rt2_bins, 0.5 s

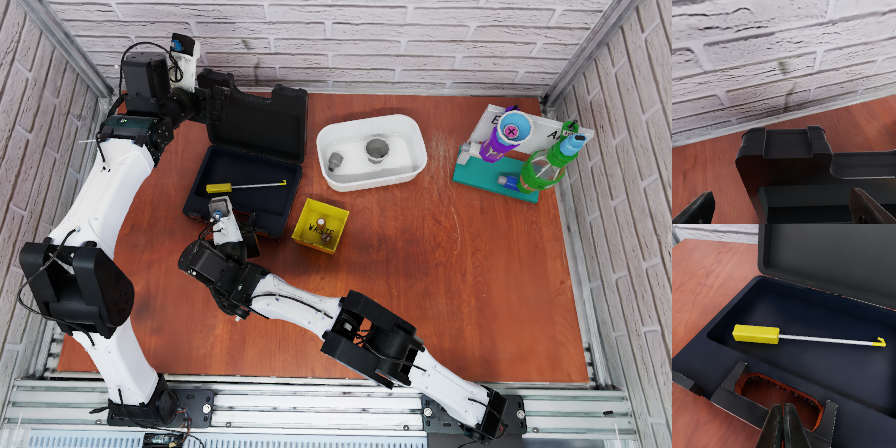R 374 192 75, 87 18 -46, 20 -98 0, 0. L 603 240 217, 80 -19 -57, -24 -97 0, 86. Camera 67 -30 911, 34 0 -94, 2 -100 1

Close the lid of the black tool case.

0 137 126 116 129 128 128 255 145 122 117 128 127 128 6
